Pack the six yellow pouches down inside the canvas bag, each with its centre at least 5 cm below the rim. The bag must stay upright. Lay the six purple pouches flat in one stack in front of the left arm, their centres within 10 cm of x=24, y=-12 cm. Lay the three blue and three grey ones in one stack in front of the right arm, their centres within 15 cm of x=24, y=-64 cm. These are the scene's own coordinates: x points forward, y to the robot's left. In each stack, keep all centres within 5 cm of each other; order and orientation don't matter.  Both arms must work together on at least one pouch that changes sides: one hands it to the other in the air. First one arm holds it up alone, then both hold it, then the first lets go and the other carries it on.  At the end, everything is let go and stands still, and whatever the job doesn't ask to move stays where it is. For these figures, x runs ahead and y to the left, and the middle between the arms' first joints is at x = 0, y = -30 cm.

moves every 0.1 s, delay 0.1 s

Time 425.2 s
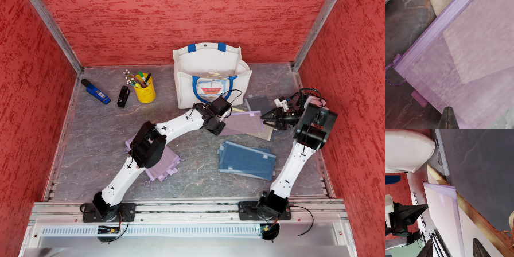C563 R575738384415548519547588488041 L527743378527593527574498433000

R481510508500499496500 L493509496497499503500
R492512507501500496500 L494509496497500503500
R500514504500500497476 L496509495497500503500
R505517502500500496476 L496509495497500503500
R507516501499500497470 L496509495497500503500
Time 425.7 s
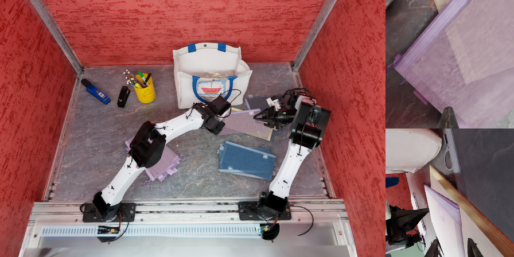C563 R571739386415549520548587489018 L526743378526593527574499433000

R507516500499500497481 L496509495497500503500
R508519497495500495487 L497501494497500502500
R510526494493498491491 L498494491496501502500
R510516493493497490493 L497481490496501502500
R509503493493497491494 L496467490497501502500
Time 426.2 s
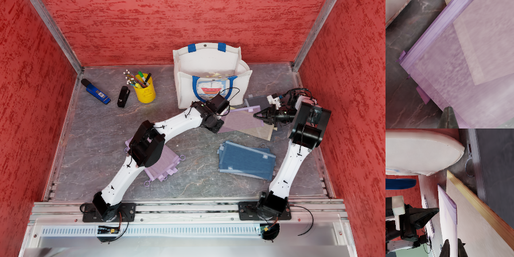C563 R569733388411538525537593493006 L523743379522594527575501434000

R503486495495496493495 L498455494
R497472496497494495500 L503442500502501496500
R497470495499494494500 L507448503504501494500
R499472494499495495500 L509456503504501494500
R498475494500496497498 L509465503504501494500
